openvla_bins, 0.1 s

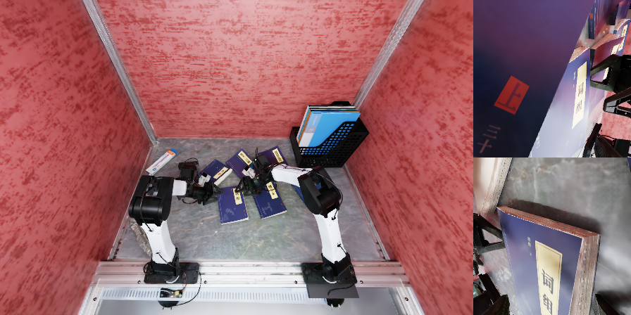R 23 173 954, -72 53 45, 67 38 64, 60. L -88 187 940, 83 23 51, 53 -61 -58, 60. Camera 883, 1 -63 -78

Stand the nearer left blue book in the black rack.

128 125 125 133 127 129 169 128 126 125 132 127 129 168
